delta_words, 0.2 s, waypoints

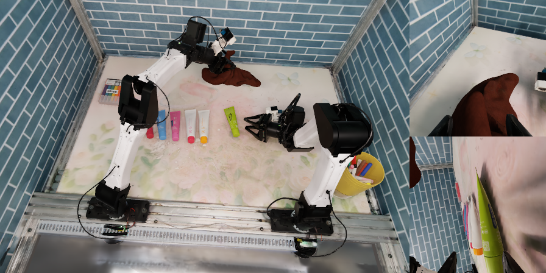R 184 785 526, -85 30 44, 22 95 -21, 45. L 109 641 717, 86 45 24, 28 -3 -96, 52. Camera 830, 2 86 51, 100 -2 0

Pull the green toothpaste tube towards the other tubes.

R left 4 down 4 near 4 tipaway 16 ccw 3 tipright 25 open 1 L up 5 tipaway 1 close 21
